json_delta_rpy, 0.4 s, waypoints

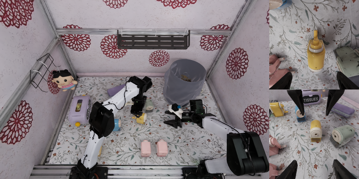R 282 -132 128, 22 88 -43, 97 -25 -1, 65. L 327 31 133, -3 -8 -100, 96 -26 -1, 78. Camera -131 59 879, 65 0 -76, 0 -100 0

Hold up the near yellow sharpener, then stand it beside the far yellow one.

{"right": {"position": {"x": 21.8, "y": 33.3, "z": -40.2}, "rotation": {"roll": 3.9, "pitch": -3.6, "yaw": -0.8}, "grip": 0.73}, "left": {"position": {"x": 7.2, "y": -10.7, "z": -48.8}, "rotation": {"roll": -0.4, "pitch": -0.9, "yaw": 1.0}}}
